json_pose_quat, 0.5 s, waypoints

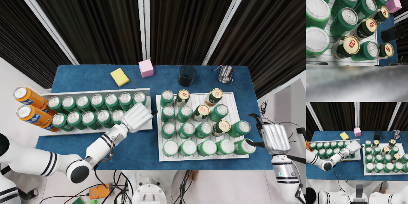R 354 -411 199, 44 53 -73, 85 3 53, 101, tips -29 69 141, -34 155 141, -42 84 99, -60 84 95, -65 80 62. L 390 23 192, 8 -26 -96, 57 -78 26, 95, tips 20 70 141, 30 154 142, 34 83 89, 46 79 72, 62 74 65. Camera 198 -12 861, 38 0 -93, 1 -100 0
{"right": {"position": [0.354, -0.411, 0.199], "rotation": [0.001, 0.593, 0.716, 0.369], "gripper": 0.101, "thumb": [-0.029, 0.069, 0.141], "index": [-0.034, 0.155, 0.141], "middle": [-0.042, 0.084, 0.099], "ring": [-0.060, 0.084, 0.095], "little": [-0.065, 0.080, 0.062]}, "left": {"position": [0.390, 0.023, 0.192], "rotation": [0.137, 0.944, 0.300, -0.002], "gripper": 0.095, "thumb": [0.020, 0.070, 0.141], "index": [0.030, 0.154, 0.142], "middle": [0.034, 0.083, 0.089], "ring": [0.046, 0.079, 0.072], "little": [0.062, 0.074, 0.065]}}

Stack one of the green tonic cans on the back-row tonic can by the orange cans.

{"left": {"position": [0.368, -0.077, 0.159], "rotation": [0.137, 0.953, 0.266, 0.045], "gripper": 0.092, "thumb": [0.020, 0.069, 0.141]}}
